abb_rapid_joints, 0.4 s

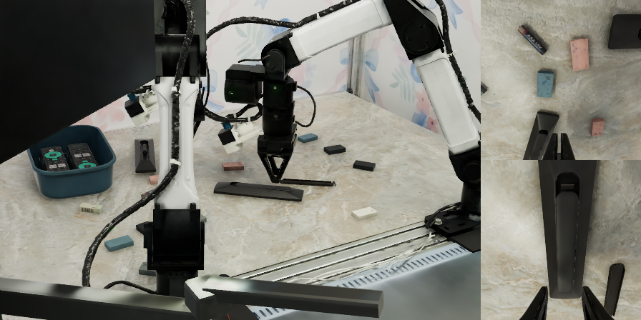R joints 48 117 90 -64 0 -3, 258 -23 52, -1 -1 -100, 78 -63 0, 32. L joints -26 117 104 -71 0 -95, 372 120 109, 7 -4 -100, 93 -36 8, 0. Camera -829 658 639, 80 -44 -40, -48 -88 1
T_ROB_R: MoveAbsJ [47.8,116.9,90.1,-63.7,0.2,-3.3], vmax, fine, tool0;
T_ROB_R: g_MoveTo 32.0;
T_ROB_L: MoveAbsJ [-26.1,117.2,103.8,-71.2,-0.2,-95.4], vmax, fine, tool0;
T_ROB_L: g_MoveTo 0.0;

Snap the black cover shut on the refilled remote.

T_ROB_R: MoveAbsJ [47.6,113.1,82.9,-57.3,0.2,-3.5], vmax, fine, tool0;
T_ROB_R: g_MoveTo 32.7;
